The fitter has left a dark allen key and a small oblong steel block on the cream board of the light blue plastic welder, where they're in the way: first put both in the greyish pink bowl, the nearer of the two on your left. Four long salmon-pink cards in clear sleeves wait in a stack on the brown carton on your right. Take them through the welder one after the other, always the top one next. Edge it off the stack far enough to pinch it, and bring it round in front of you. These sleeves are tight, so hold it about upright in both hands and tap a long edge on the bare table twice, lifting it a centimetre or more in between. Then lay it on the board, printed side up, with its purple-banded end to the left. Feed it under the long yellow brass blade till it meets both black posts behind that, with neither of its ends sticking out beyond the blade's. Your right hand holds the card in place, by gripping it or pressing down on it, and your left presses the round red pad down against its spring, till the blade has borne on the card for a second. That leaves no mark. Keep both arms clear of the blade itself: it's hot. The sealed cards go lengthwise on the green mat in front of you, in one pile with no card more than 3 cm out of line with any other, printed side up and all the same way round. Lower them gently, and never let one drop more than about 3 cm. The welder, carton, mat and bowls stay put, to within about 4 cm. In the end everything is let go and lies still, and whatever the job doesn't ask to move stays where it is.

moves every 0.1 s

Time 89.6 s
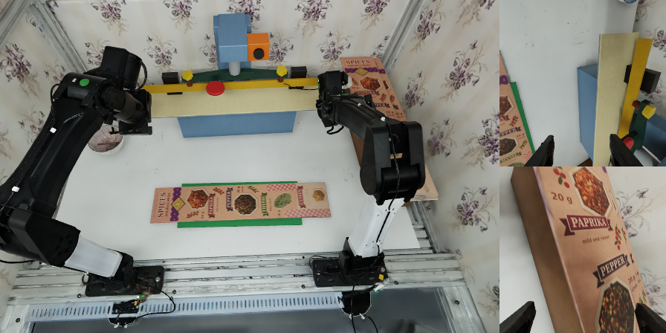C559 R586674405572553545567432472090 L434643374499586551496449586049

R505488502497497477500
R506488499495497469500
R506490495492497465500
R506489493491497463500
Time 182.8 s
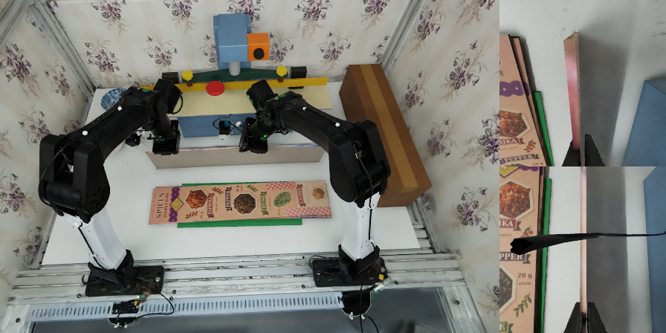C559 R493684376450586507498490599004 L442683375501599513496487599004

R506491487491501497497 L494494482490500503497
R505474490492501498497 L496478486491500502497
R502459495495501499497 L496463491494500502497
R498468501499501502497 L496471499499500502497
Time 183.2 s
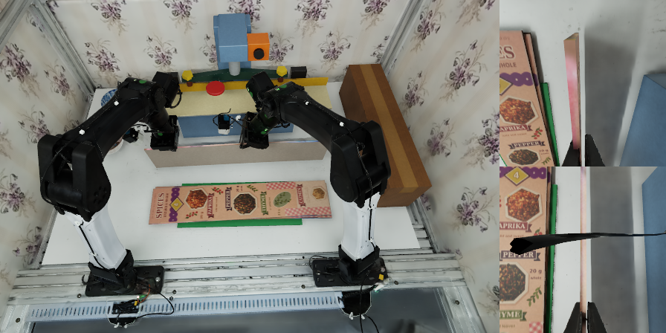C559 R494678375452587505498493600004 L443678374502600509496491600004

R496483504501501503497 L497487504502500502497
R496504502500501503497 L497508502
R496513503500501503497 L497517502
R496519502500501503497 L497523502
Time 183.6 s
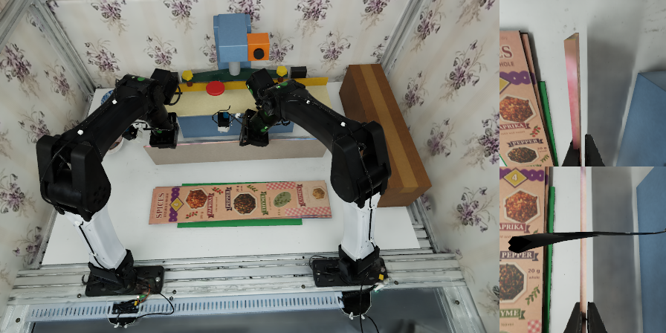C559 R494676376452587506498492600004 L443676375502599511496489599004

R496520502499501503497 L497524501
R496519502499501503497 L497523502
R496518503499500503497 L496521502
R495518503499500504497 L495520502
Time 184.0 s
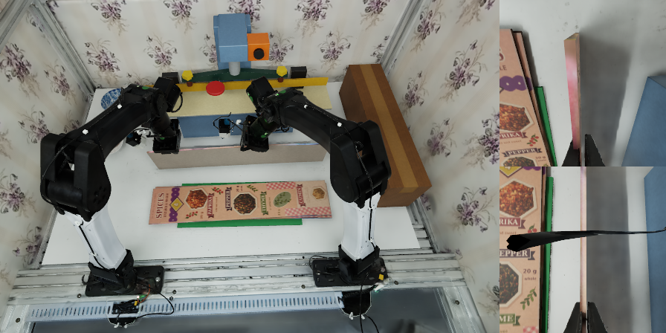C559 R494682375452588507498491600004 L443682375503599511496489599004

R495519502499500504497 L495521501500499503497
R497520499497500502497 L494522495497499503497
R500520494494501500497 L494523490494500503497
R503505491492501499497 L494509487492500503497
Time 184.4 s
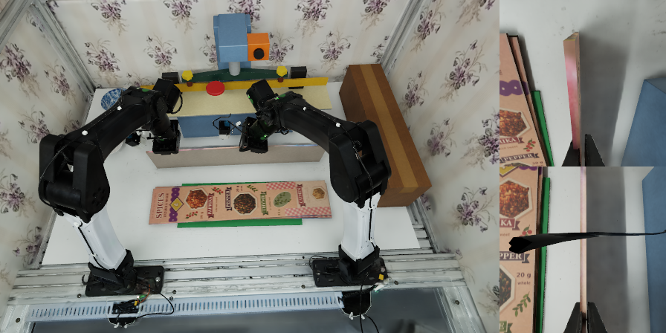C559 R493684376450586508498489599004 L442683376502599513496487599004

R504493488491501498497 L494496485491500503498
R503482490492501499497 L495485486492500503498
R502472493494501500497 L495475490494500503498
R499473498497501501497 L494475496497500503498
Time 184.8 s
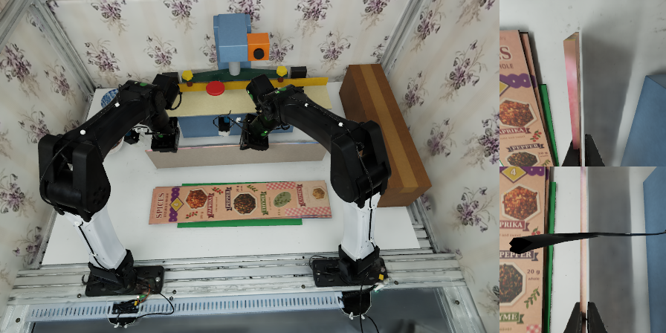C559 R494679375452587505498493600004 L443678374503599510496490599004

R498477501498501502497 L495480499499499503498
R499486500 L495490498499499503537
R499492499 L496496498499500503537
R499496498 L496498498499500503524
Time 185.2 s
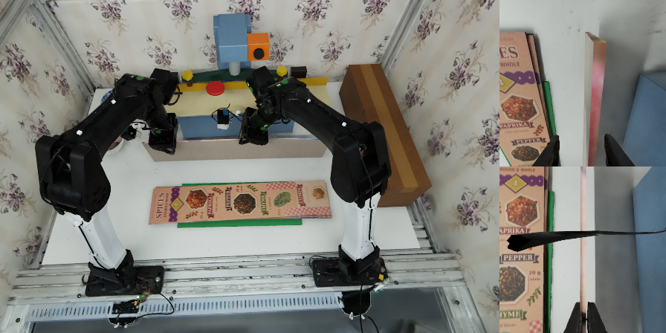C559 R493674376451587507500492600004 L442675374502600509496491600039

R500499496 L497498500
R500500496 L497497501
R500499496 L497497501
R500500497 L498497502
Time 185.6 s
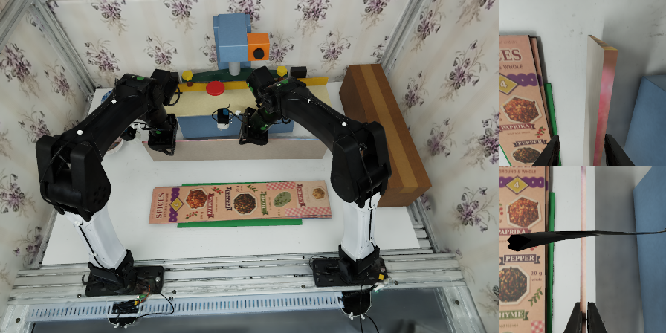C559 R493674375450587506501493600004 L442675374501600508496492600039

R500500497 L499497502
R500501498 L500497502
R500502499
hold
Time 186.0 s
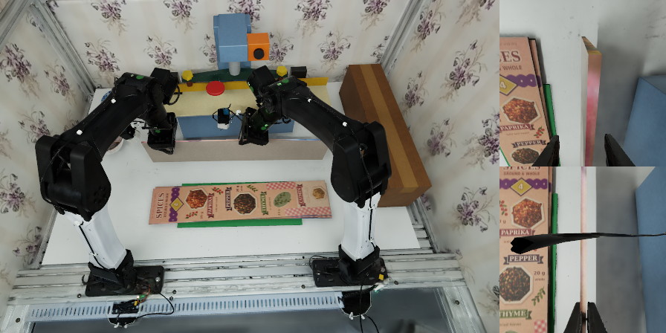C559 R493673375450586505500495600004 L441674374500600509496491600039

hold
R500502501
R500502501
R500502501
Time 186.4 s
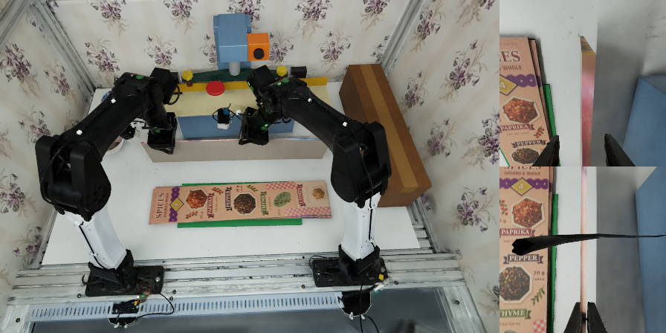C559 R493673375450586505499494600004 L441674374500600509496491600039

R500503500
R500503500
R500503500
R500503500
R500503500 L499484499504500500500
R500503500 L497467498509499502500
R499496506508501500497 L501442504518500501500
R497488513516501501497 L505420509527501500500
R498474512528502502497 L515406521536504498500
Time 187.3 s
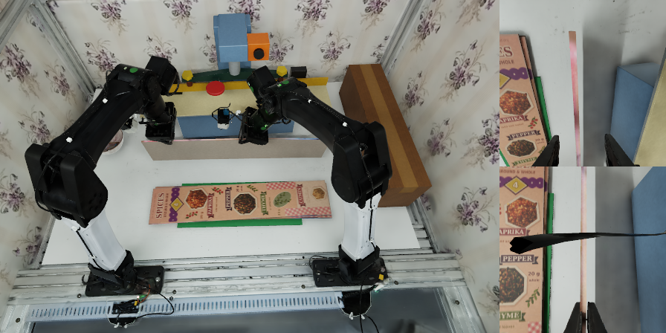C559 R493674376450586507499491600004 L443664376499598520498480598039

R501456510538502503497 L523406529540506497500
R500437503548502504497 L536427541537508497495
R498425502554502505497 L546446552533509496495
R500431500555504506497 L551473560526510497485
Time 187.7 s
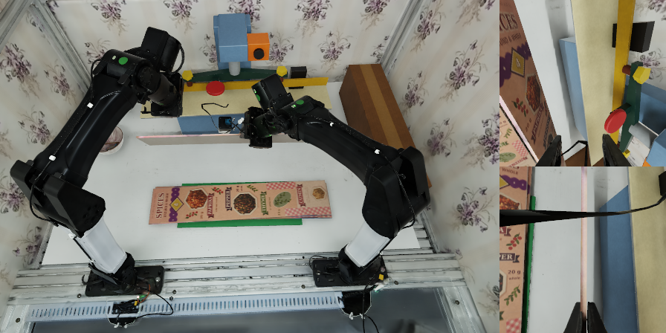C559 R494661373446574540499452588004 L455639387506583555505445583032

R502439500554506506497 L554496565519510498488
R504453499552507506497 L549512560513509499482
R504457499552508507497 L544513553511508499488
R504464498550508508497 L532504540510506498483
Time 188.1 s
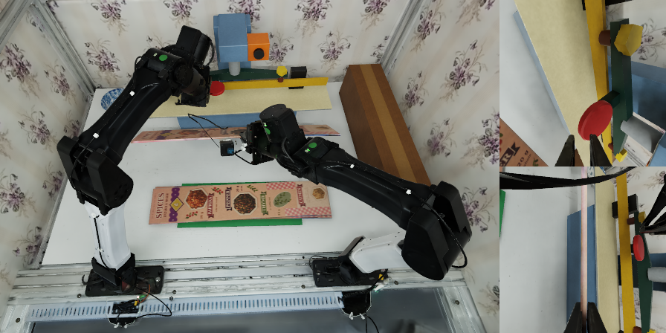C559 R495656368444550566499420560004 L470647403511580559513440579007

R505466497548508510497 L523495530510504498488
R505467498543507511497 L513488520509503497500
R506467499540507511497 L508487514508502498500
R505464501537506512497 L505489510506501498500
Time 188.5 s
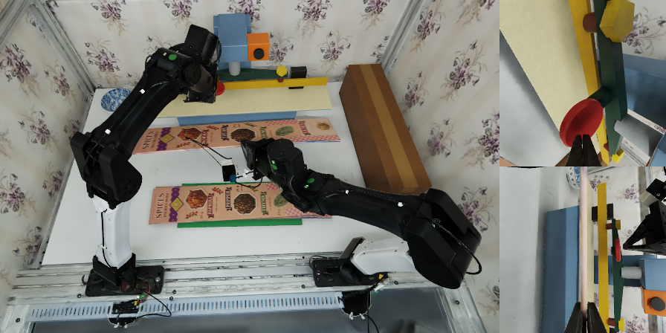C559 R495658366443525578500405530004 L473648407513578562514437576000

R505465502535505513497 L504490509506501498500
R504475507531504510497 L504492509505501498500
R504484511528503508497 L504493509505501499500
R503489522522503506497 L503494507504501499500
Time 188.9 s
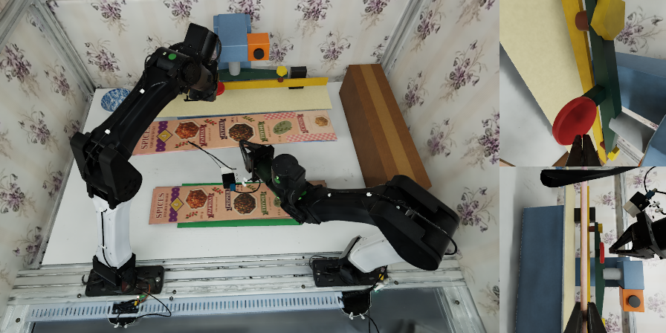C559 R494660369442506581501400509004 L474646408514576564514435575000

R504492530516502505497 L502496506503501499500
R504489536511502506497 L501497504
R501483538509501507497 L500498502
R498478537509501508497
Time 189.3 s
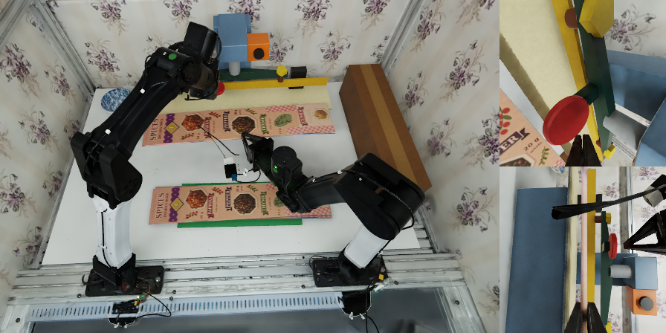C559 R495665381444504583500400505004 L475645409515574566514433573000

R498481534509501507497
R499491528508501506497
R501498524507501506497
R501509517505501505497
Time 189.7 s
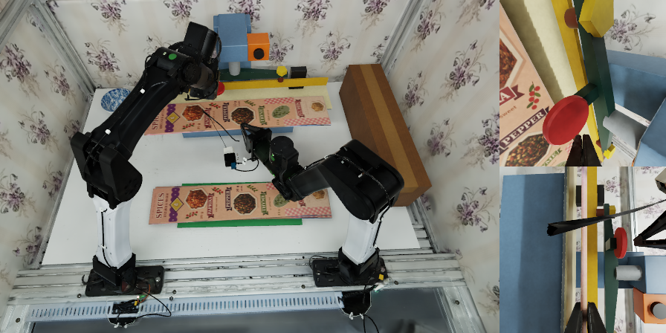C559 R495668390445502583501400503004 L475645409515574566514433573000

R501515512504501504497
R500515514503501503497
R500512518502501502497
R501510523499501501497
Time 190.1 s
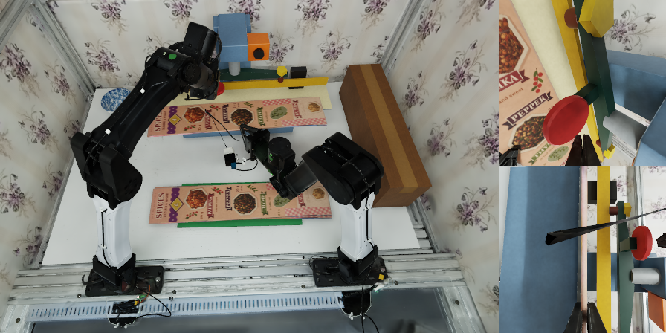C559 R494675394444502583500400502004 L475645409515574566514433573000

R502512524497502500497
R503511524496502500497
R502510523497502501497
R503510520497502501497
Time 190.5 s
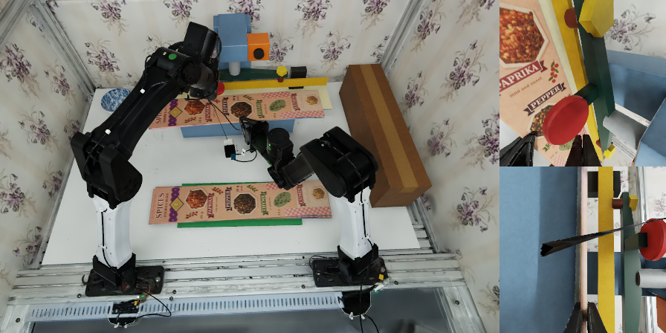C559 R493675403444501583500400501004 L475645409515574566514433573000

R503509518497503501497
R504508514497503501497
R504507511497503501497
R505507509497503501497
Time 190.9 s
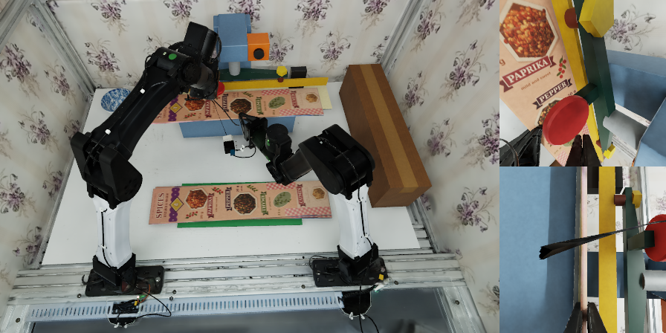C559 R493675406444501583501400501004 L475645409515574565514433573000

R506507507497503501497
R506507508497503501497
R506507508497503501497
R506507508497503501497
R506507507497503501497
R506507508497503501497
R506507508497503501497
R506507508497503501497
R506507508497503501497
R506507507497504501497
R506507507497504501497
R506507508497504501497
R506507508497504501497 L502508504502500499500
R505507507497503501497 L504516507504500498500
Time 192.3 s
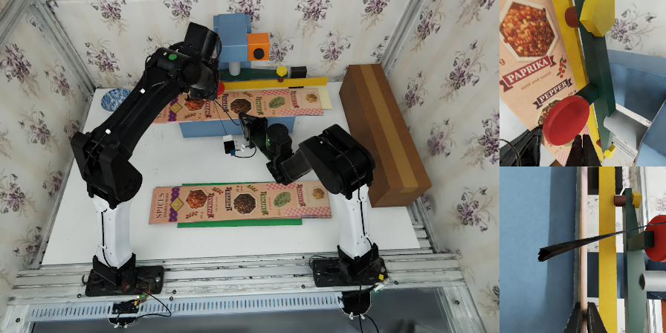C559 R493675406443501582501400501004 L475647409515574565514433573000

R505507507497503501497 L503525506504500498500
R505507507497503501497 L501521502503500498500
R505507507497503501497 L501511502504500498500
R505507507497503501497 L501514502503500499500
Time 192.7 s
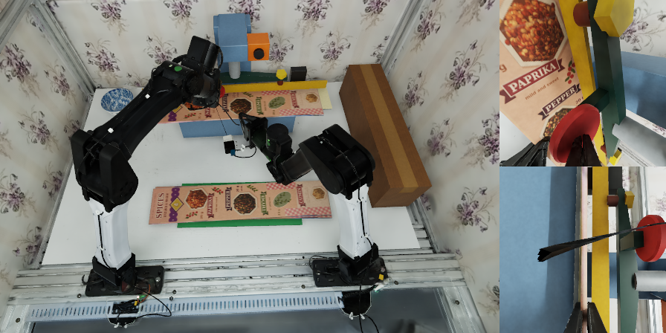C559 R493675406443501582501400501004 L475653410515573566514432572000

R505507507497504501497 L501524502
R506507507497504501497 L500532501
R505507507497503501497 L500537500
R505507507497503501497 L499540499497500502500
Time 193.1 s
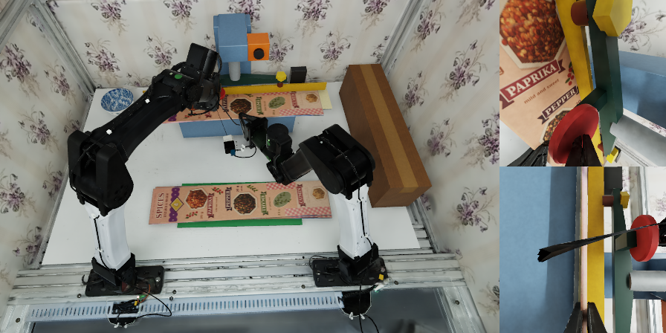C559 R493675406443501582501400501004 L475655410517570569512429569000

R505507507497503501497 L498541498495499503500
R505507507497503501497 L497542498493499504500
R505507507497504501497 L497543496492500504500
R505507507497504501497 L496544495492500505500
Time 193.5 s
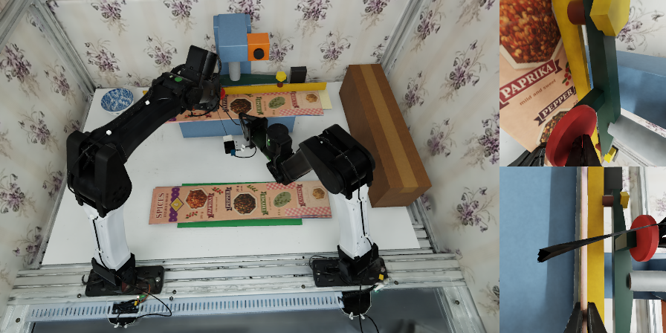C559 R493675406443501582501400501004 L475655411518568571511427567000

R505507507497503501497 L496543495491500505500
R505507507497503501497 L497543494491500505500
R505507507497503501497 L497544494491500505500
R505507507497503501497 L497544494491500505500
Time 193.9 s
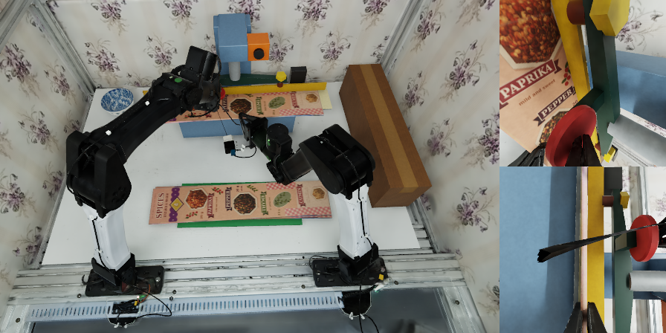C559 R493675406443501582501400501004 L476655411518567572511426567000

R505507507497504501497 L496543494491500505500
R505507507497504501497 L496544494490500505500
R505507507497504501497 L496529494490500505500
R505507507497503501498 L497515494490500505500
